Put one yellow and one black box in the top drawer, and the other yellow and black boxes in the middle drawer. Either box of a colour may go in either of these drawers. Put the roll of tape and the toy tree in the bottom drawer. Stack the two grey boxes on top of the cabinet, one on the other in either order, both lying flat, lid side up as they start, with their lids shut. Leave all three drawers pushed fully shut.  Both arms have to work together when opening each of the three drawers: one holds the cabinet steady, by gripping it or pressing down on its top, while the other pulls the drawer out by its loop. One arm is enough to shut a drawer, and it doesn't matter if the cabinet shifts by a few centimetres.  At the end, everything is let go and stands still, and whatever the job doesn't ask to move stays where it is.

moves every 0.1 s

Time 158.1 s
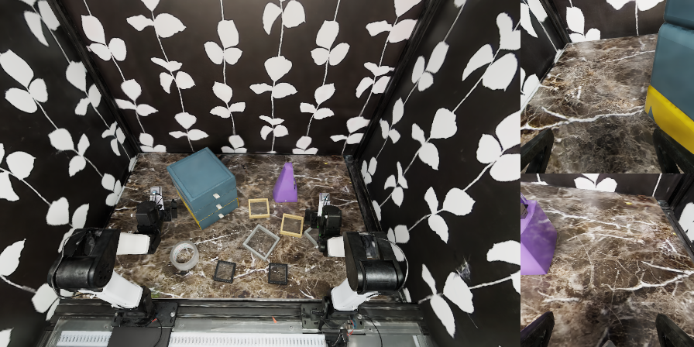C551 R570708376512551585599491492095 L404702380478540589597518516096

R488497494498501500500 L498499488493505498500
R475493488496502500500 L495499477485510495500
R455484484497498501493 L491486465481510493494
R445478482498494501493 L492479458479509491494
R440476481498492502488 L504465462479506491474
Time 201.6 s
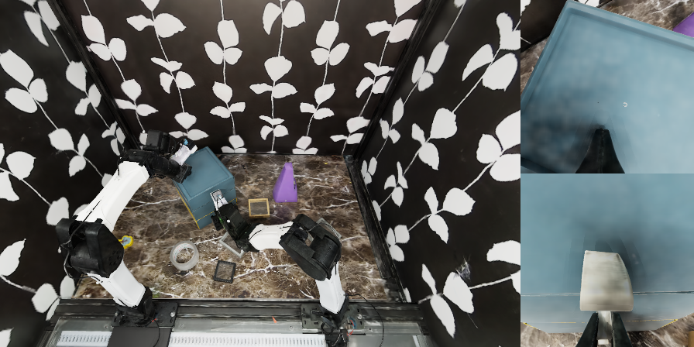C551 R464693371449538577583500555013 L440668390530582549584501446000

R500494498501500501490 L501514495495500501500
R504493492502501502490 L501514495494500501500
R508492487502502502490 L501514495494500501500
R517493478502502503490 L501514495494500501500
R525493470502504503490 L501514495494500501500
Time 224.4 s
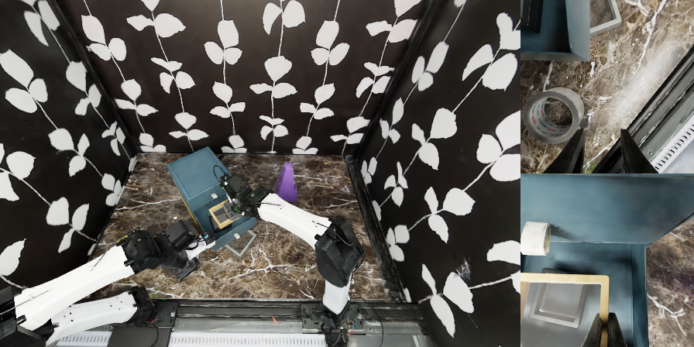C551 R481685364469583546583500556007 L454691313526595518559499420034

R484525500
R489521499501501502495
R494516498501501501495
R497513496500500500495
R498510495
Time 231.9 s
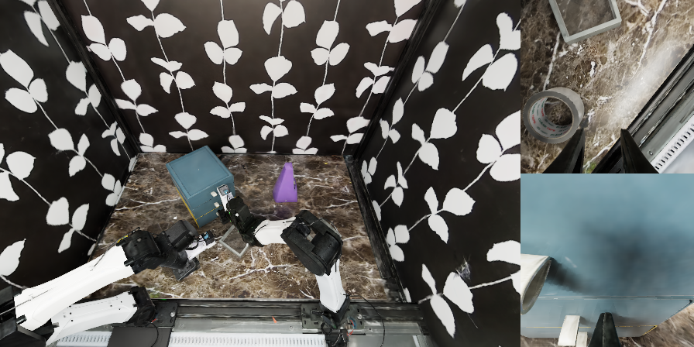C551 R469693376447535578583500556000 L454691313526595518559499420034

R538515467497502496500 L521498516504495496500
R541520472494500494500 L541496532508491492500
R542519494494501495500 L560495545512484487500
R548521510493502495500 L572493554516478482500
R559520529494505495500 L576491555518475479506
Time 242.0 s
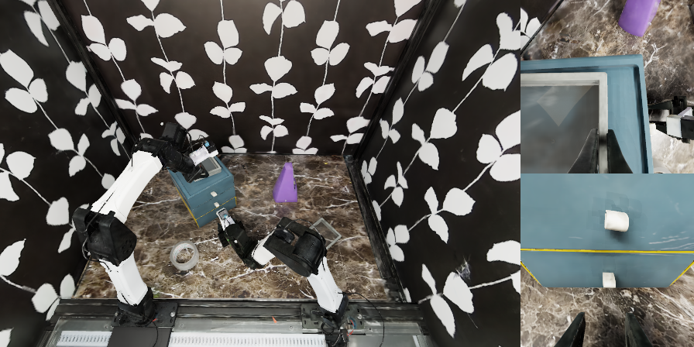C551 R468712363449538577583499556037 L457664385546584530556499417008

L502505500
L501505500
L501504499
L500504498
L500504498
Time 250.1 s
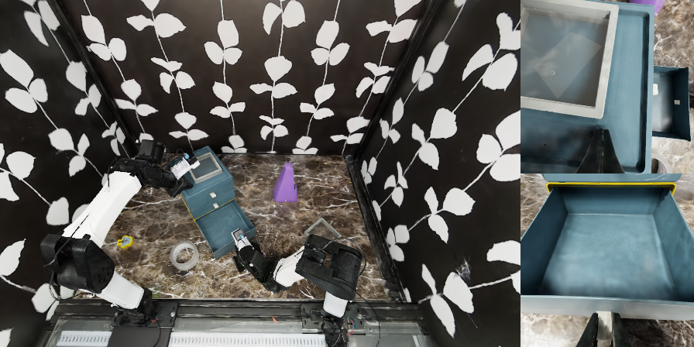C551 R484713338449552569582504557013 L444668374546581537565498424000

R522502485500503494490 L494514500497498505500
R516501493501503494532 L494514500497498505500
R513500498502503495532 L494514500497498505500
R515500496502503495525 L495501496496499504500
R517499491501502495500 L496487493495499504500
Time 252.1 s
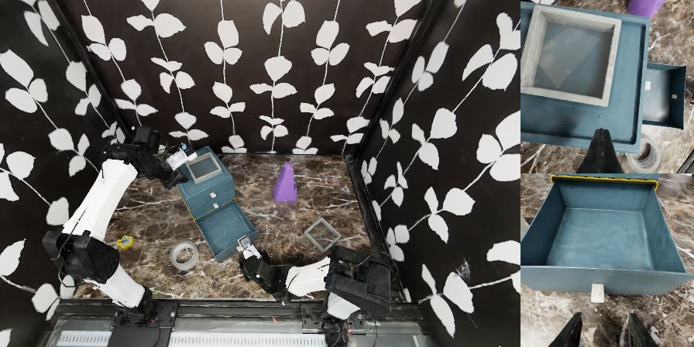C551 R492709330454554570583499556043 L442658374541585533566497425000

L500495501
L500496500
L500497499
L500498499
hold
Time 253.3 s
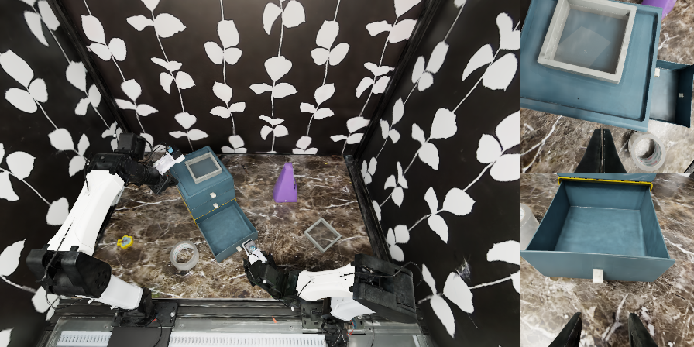C551 R497704325452554569582499557044 L432658369539581543573500432006

R524482490500502498500 L445520475509484494520
R514486494500501500500 L443523475509483494512
R508497498 L443528476510483495523
R505502499500501497500 L444531477510483496516
R503503500 L447536479511485497523
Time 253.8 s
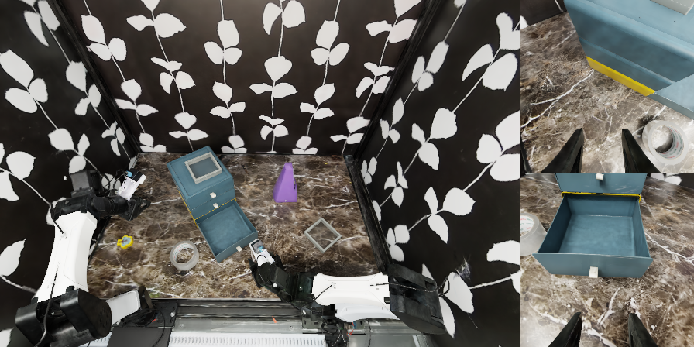C551 R501698322452553570582500557044 L405668356526575561591502459040

R502502501 L448540481511486499515
R501501501 L448548482511487499520
L448553483510487500513
L449557483509487500519
L450557482508487501513
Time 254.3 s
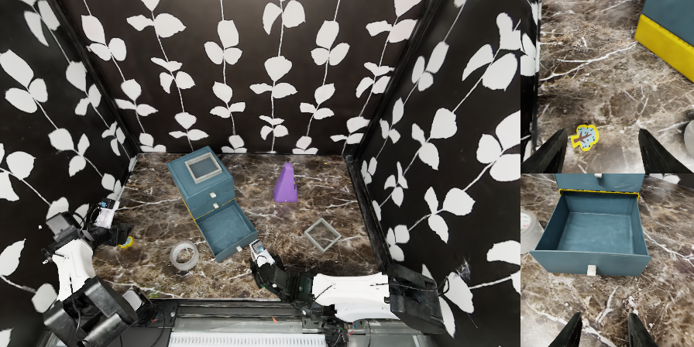C551 R502699322453554570583499556044 L383690345509570571599502486072

L459553483506489500516
L467547483505490500510
R498498501 L484534489504495499508
R498498501 L495526493502498497500
R498498501 L503515498502501497500
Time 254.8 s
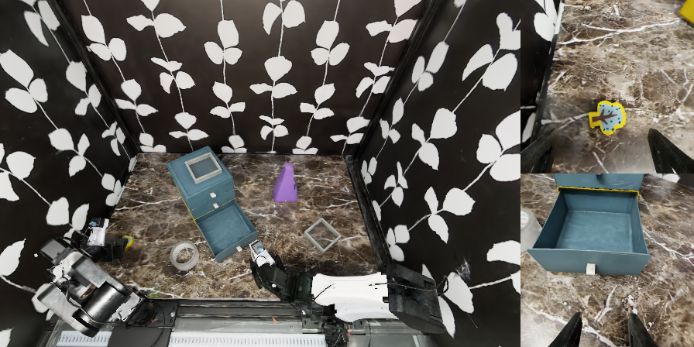C551 R502700322453554570583498556044 L372705339499569572600500501087

R498497500 L505510499501502497500
R498497501 L507508499501502497500
R498497501 L508508499501502497500
R498497501 L508508498501502496500
R498497500 L509509498500502496500
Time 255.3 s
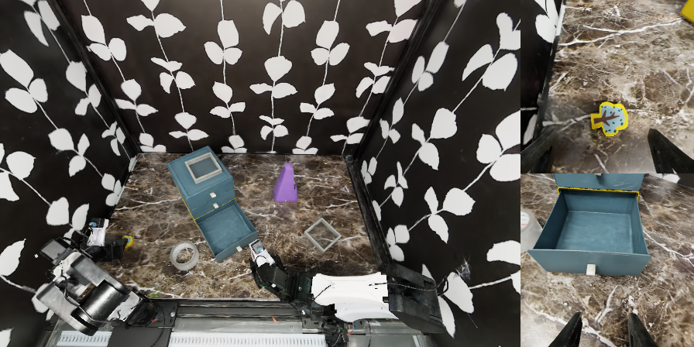C551 R502699322453554570583499556044 L372706339499568573600501500087

R499498500 L508508498500501496500
L505505499
L503502500
hold
hold
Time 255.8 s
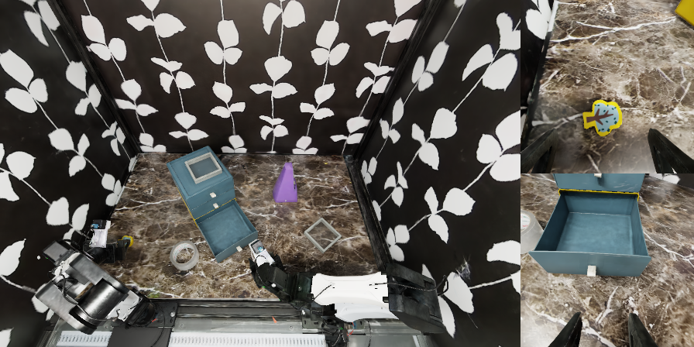C551 R501699323453554570583499556044 L373707338502568573600498499087

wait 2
L494510512501499502500
L489519524502497504500
L490528522502498504500
L490528515502498505500
L488521506502497505500
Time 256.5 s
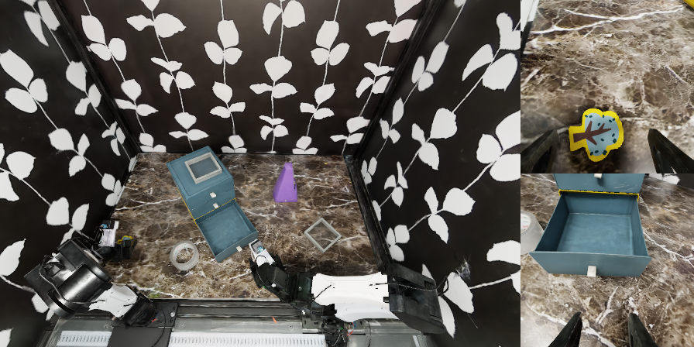C551 R501699323453554570583499556044 L375718343505568573600496497087

L490517503501498505500
L492512501500498504500
L493510500500499503500
L496508498
L499510494
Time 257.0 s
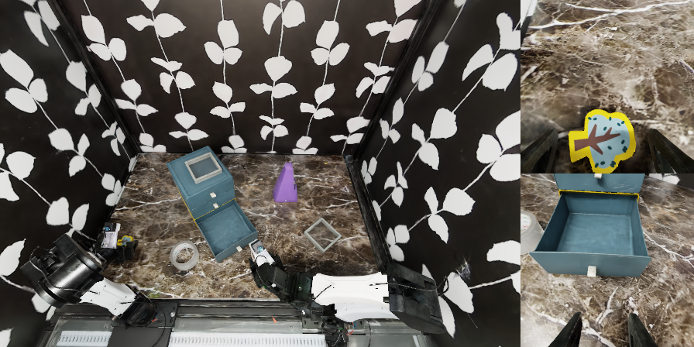C551 R501699323453554570583499556044 L373722344503566575600499497087

L503513492
L504515490497498499500
L504516490495498498474
L505517489494498498474
L503515489492497497460
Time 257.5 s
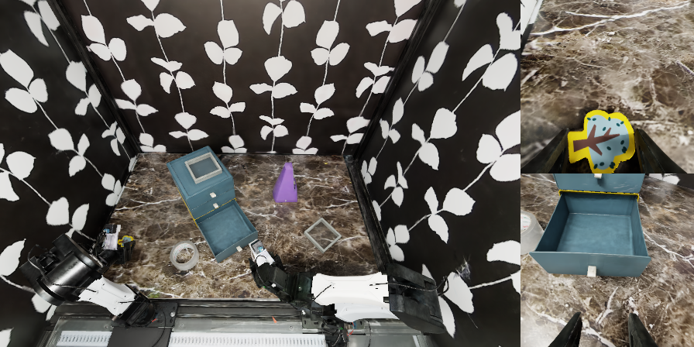C551 R501699323453554570583499556044 L374722344503562579600501496059

L503513489491496496460
L503508490489496495460
L502504491489496495460
L503495491489496494460
L504486492490497494490
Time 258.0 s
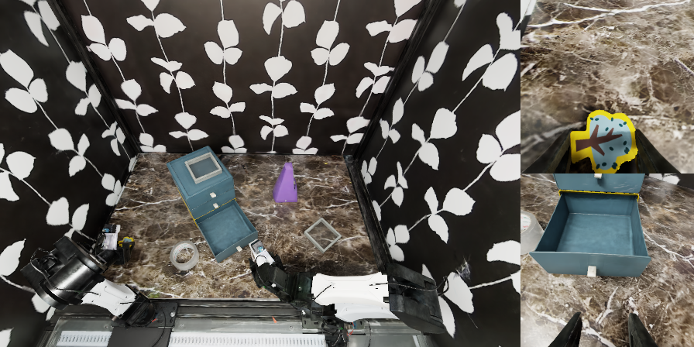C551 R501699323453554570583499556044 L374721342504566575600497497056

L498479497494498498490
L492473504498498502490
L492483503498498502490
L495491501497498501490
L496496500497498500490
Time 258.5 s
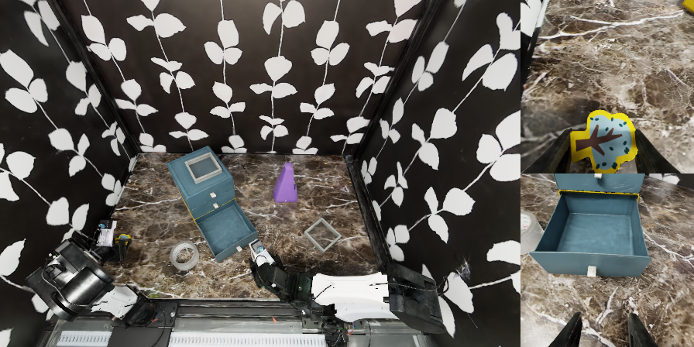C551 R501699323453554570583499556044 L374715343504567574600497498056

L496496501498498501490
L494495502
L494494502
L494494502
L495496502
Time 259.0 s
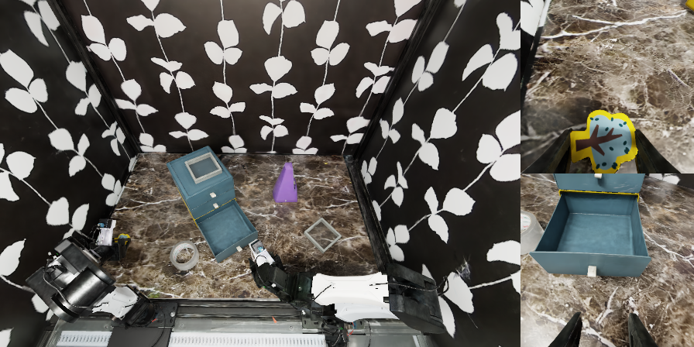C551 R501699323453554570583499556044 L373714343502568574600498499056

L498499501
hold
hold
hold
L500490490500502498490
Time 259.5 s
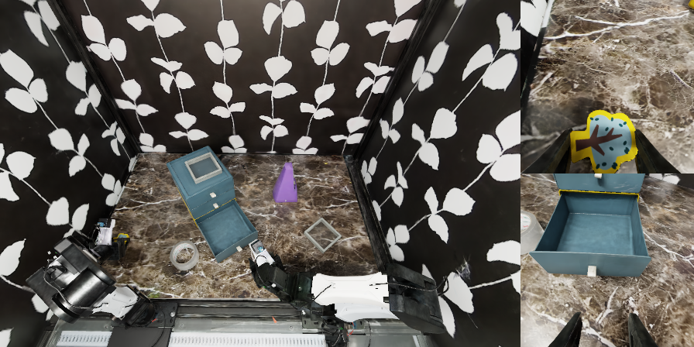C551 R501699323453554570583499556044 L372714343502568573600498500056

L500479480500504497490
L507480476498501496490
L519488477496499495490
L540499483494495492490
L550504485492491491490
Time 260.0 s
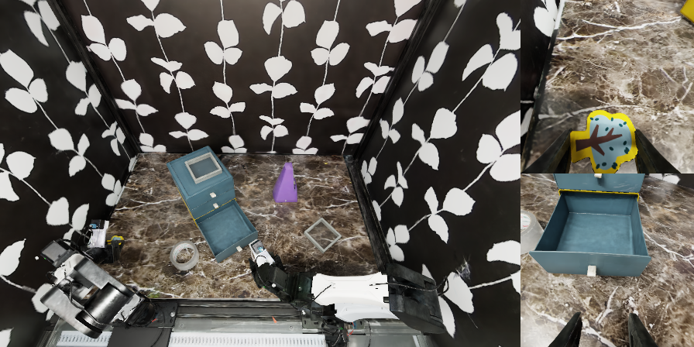C551 R501699323453554570583499556044 L375706337499570572600498503056

L558506489492485492490
L556504490492480495490
L552496499498476498490
L544488505503473501490
L548482517508475500490
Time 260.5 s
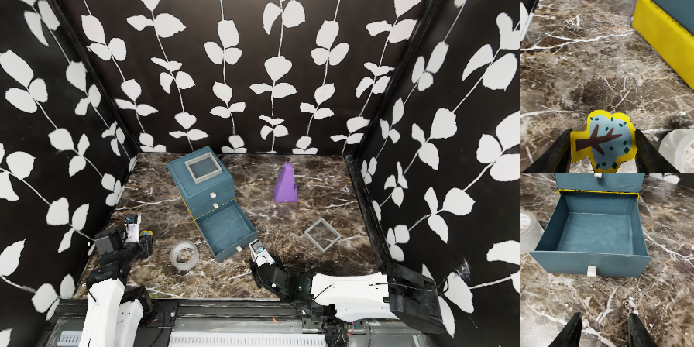C551 R501699323453554570583499556044 L405699340495568573600501506056

L551479525511476499490
L558481528511480497490
L564475533513484496490
L567477534512487495490
L572482532510490494490
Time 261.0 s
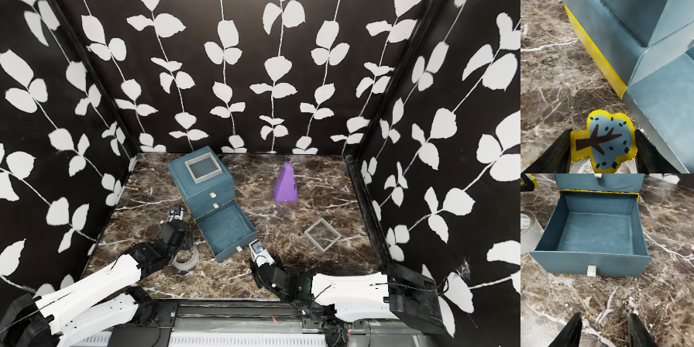C551 R501699323453554570583499556044 L436698346496569572600502504056

L568489529507492495490
L565495525504494497490
L560497525503495498490
L557501524503497499490
L550505526503497499490
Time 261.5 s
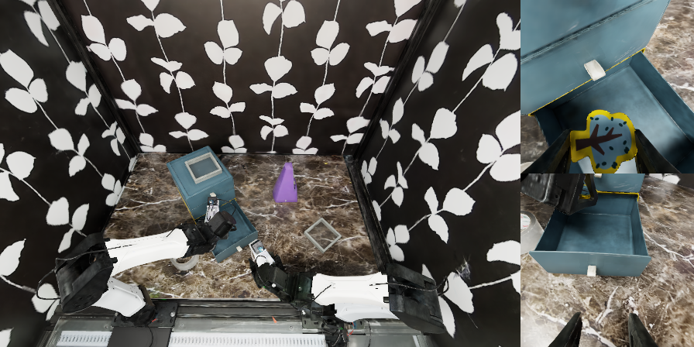C551 R501699323453554570583499556044 L468699356498569572600500503056

L544509528504498498490
L526520528504498499490
L511530526504499500490
L500536519503499501490
L495539516
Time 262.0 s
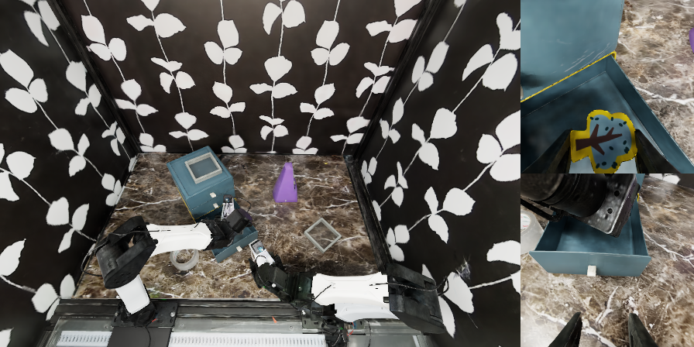C551 R501699323453554570583499556044 L478706363499569573600498504056

L493536509
L494531506501500502490
L494522503501500503490
L492518502500500503490
L491514501500500504490
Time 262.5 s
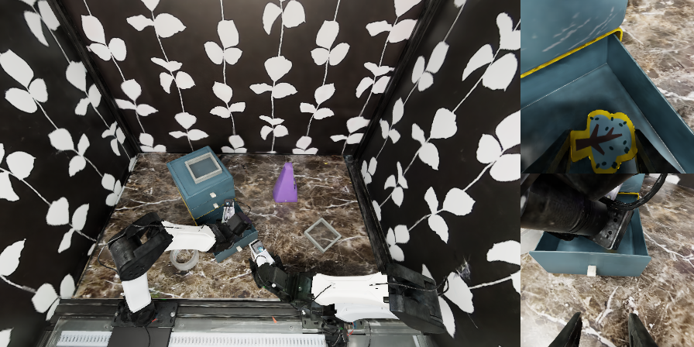C551 R501699323453554570583499556044 L478716365498568573600498504056

L490513500499500504490
L491512500499500504490
L491511500499500504490
L491511500499500504490
L491511500499500504490
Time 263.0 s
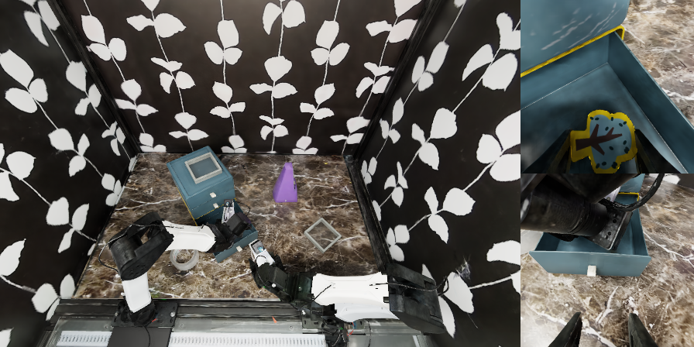C551 R501699323453554570583499556044 L477716365498568573600498504056

L492510499499499504490
L495506499
L498501500
L499499501
L499499501
L498499501
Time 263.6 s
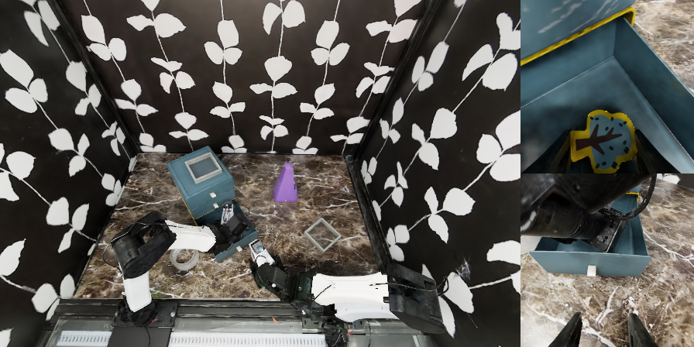C551 R501699323453554570583499556044 L476719365496569572600501504056

L499499501
hold
hold
hold
hold
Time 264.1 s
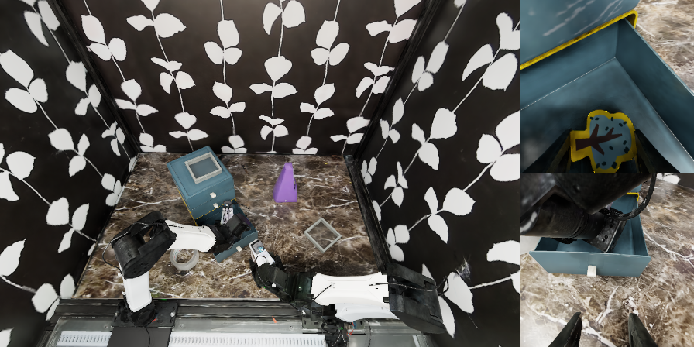C551 R501699323453554570583499556044 L475719365495569572600502504056

hold
R515501492497505497500 L506501502
R530502483495510494500 L511503505
R539506472490515490500 L510500504
R544510469486519486500 L506497502
R537507471486519487500 L502498499499501499520
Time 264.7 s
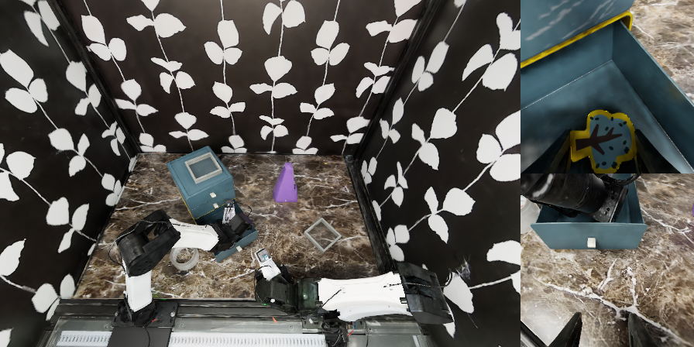C551 R508700312461564566586500551044 L476720366494568573600503505056

R533502474489518490500 L502498498499501499520
R521498480495511495500 L503498498499501498518
R509494486499504499500 L503498498
R504493495 L502485495498501500500
R502492501503502501500 L501473492497502501500
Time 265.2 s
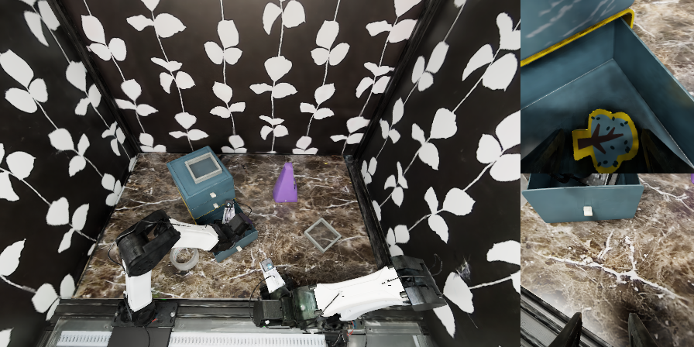C551 R512702304468572562589500546044 L476720366493569572600505505074

R501491503503502500500 L502460490497504501500
R501491504504502500500 L506450490498506499500
R501491504504502500500 L512450488498509498500
R501491504504501500500 L516454485498512499500
R500492503503501500500 L531471485497516500500
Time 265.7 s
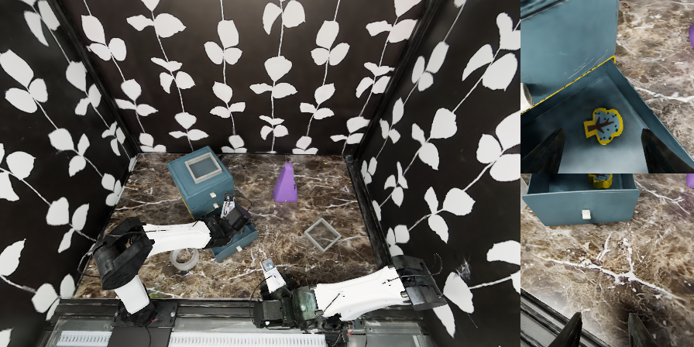C551 R512701304468571563589500545044 L478704363498569573600503500074

R500495502 L545484487496519500500
R500497501 L565490491497523499491
L577493493498526498491
L582497492498528499487
L583497491498529500492
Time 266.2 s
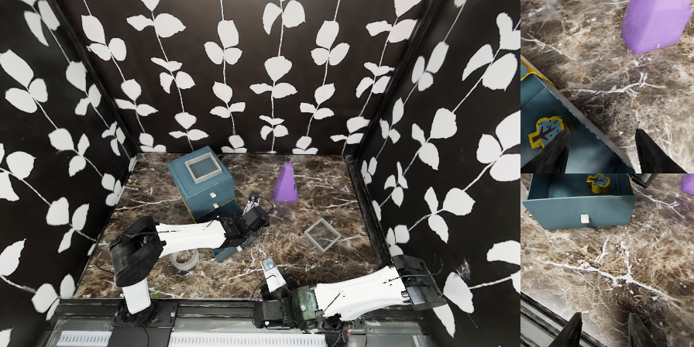C551 R513699305469570565590499544044 L503700360518570569596503471061

L583496491498529500489
L581496490498529500493
L579499488498529500490
L578503487497529501494
L577508489497529501494
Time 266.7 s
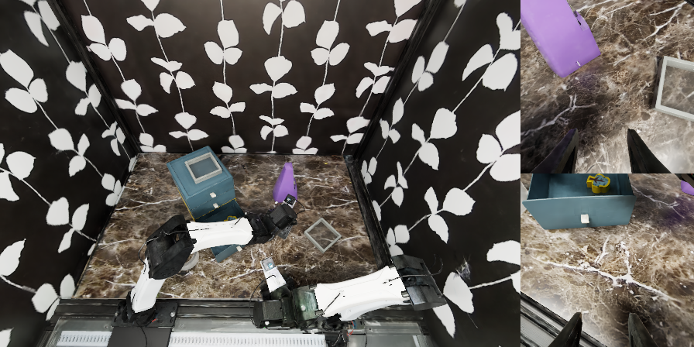C551 R513699305469570565590499544044 L534700359540570559582502442046

L575512490497529500500
L566515493498525500500
L558516495499522499500
L542510497500515499500
L528503497500509498500
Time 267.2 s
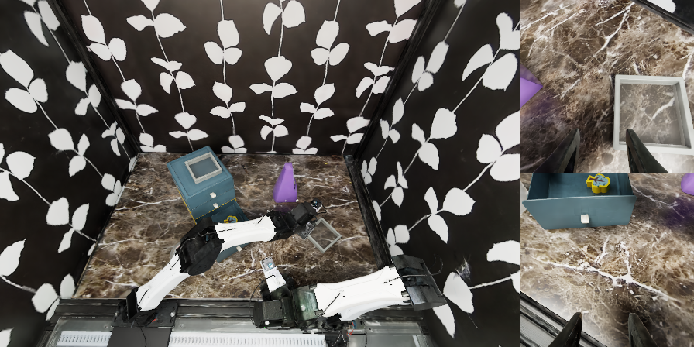C551 R513699305469570565590499544044 L556707360552570548567502425044

L516498496500505498500
L511494495499504498500
L509495494499504498500
L508497494499504498500
L508499494499504499500
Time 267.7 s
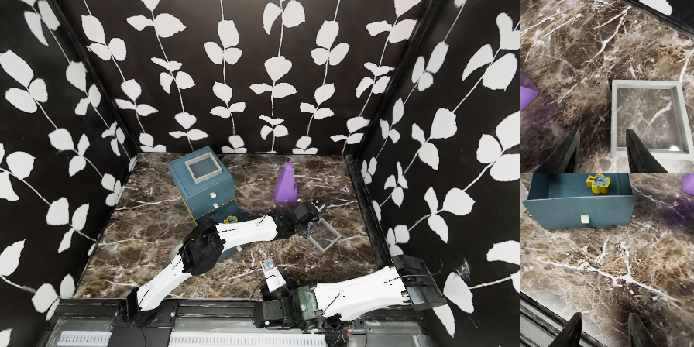C551 R513699305469570565590499544044 L557706360553569548566502425044

L507499494499504499500
L507499495499503499500
L505500496
L503500498
hold
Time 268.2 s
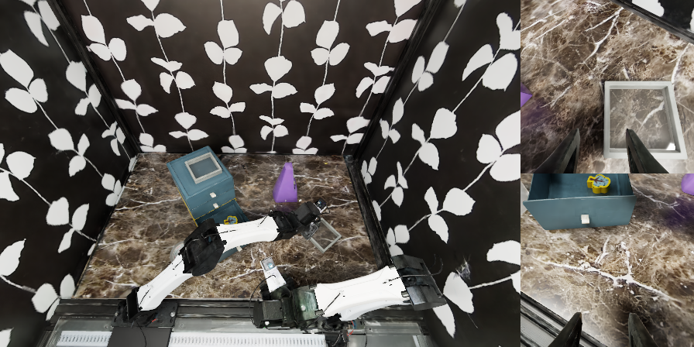C551 R513699305469570565590499544044 L559706359555569546564501423044

hold
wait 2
L507509506500501500500
L515519511501502499500
L519528513
L516533511
